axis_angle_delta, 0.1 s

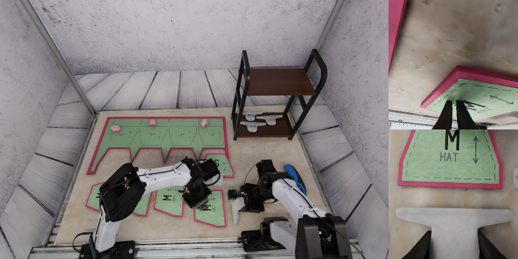R 137 -224 33, 3 48 -88, 100 -3 2, 50. L 140 -57 21, -28 -15 -95, 51 -86 -1, 4. Camera -135 -36 892, 62 -2 -79, -7 -100 -3

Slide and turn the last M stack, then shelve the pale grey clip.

right position: -0.6 -0.5 -0.2; rotation: -0.70 0.70 0.14 2.0; gripper: 3.5
left position: -0.2 2.0 -2.2; rotation: 1.00 -0.03 -0.01 5.2; gripper: 0.3
